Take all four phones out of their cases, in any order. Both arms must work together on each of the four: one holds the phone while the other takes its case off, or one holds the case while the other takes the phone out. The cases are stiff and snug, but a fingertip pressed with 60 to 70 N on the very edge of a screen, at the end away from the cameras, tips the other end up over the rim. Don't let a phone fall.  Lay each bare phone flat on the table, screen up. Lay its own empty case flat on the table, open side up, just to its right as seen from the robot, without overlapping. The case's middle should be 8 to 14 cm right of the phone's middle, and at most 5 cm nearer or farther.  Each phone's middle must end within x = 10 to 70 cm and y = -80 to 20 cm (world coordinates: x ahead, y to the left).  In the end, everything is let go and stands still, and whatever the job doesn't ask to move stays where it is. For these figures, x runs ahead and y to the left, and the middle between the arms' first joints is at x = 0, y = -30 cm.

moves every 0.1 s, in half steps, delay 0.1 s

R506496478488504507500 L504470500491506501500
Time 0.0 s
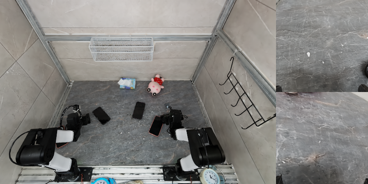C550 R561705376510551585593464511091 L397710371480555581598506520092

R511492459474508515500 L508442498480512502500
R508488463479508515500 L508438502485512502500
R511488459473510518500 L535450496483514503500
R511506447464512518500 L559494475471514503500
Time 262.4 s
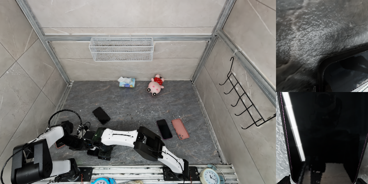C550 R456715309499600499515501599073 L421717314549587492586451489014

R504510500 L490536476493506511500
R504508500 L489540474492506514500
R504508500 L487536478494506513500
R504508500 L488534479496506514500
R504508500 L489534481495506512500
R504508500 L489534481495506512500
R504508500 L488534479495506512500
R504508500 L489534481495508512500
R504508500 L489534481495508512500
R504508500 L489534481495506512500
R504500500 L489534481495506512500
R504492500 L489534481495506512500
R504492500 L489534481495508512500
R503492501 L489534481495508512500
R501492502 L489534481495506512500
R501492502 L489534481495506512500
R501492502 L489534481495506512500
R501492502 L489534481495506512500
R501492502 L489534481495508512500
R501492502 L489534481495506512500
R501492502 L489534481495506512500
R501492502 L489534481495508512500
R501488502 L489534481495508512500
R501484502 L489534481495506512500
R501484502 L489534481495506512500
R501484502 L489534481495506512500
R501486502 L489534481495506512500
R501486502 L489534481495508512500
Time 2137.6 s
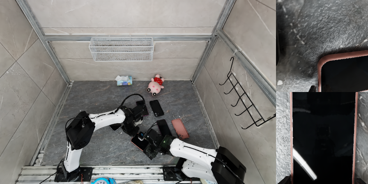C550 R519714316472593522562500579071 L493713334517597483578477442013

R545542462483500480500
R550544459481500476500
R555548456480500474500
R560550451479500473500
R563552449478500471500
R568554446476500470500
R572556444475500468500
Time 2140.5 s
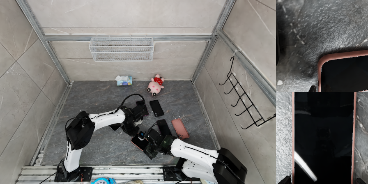C550 R519713316470593522562501579071 L493713334517597483578477442013

R502498496
hold
hold
hold
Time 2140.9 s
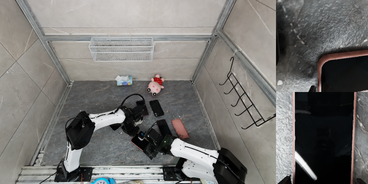C550 R519713315471593521562501579071 L493713334517597483578477442013

R498502497
R497500495
R496504498
R500506500
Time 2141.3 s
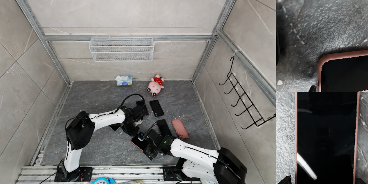C550 R519713315472594521561501579071 L493713334517597483578477442013

R502508503
R502508503
R502508503
R501508502
R501508502
R501508502
R503508501
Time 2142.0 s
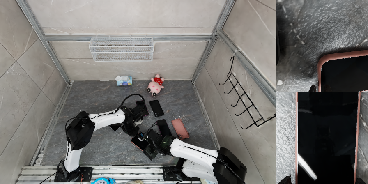C550 R518713315471593522561501579071 L493713334517597483578477442013

R504508500
R503506498
hold
hold
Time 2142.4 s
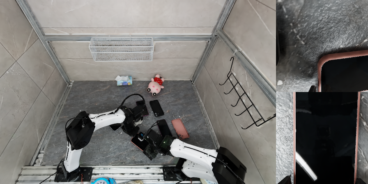C550 R519714315472593522562501579071 L493713334517597483578477442013

hold
R502500499500498500514
R502500499500498500514
R500500500500500500508
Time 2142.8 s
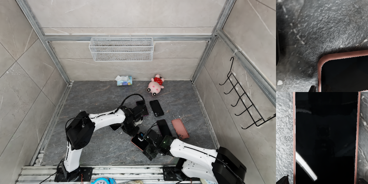C550 R519714315472593522562501579084 L493713334517597483578477442013

hold
hold
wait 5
R499498498500500500488
R499498498500500500488
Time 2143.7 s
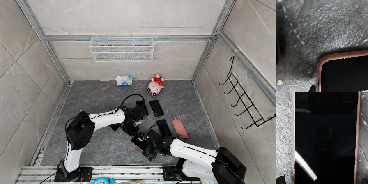C550 R519714315472593522562501579080 L493713334517597483578477442013

R500498500500500500493
hold
hold
hold
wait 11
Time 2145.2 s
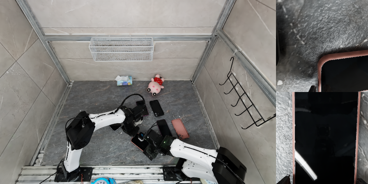C550 R519714315472594521562500579073 L493713334517597483578477442012

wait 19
R501500502
hold
hold
hold
hold
hold
hold
hold
hold
hold
hold
R500502500
R500504500
R500506500
R500506500
R509516492495500496500
R519524484492500491500
R530532476489500485500
R538538471485500483500
R543542466484500481500
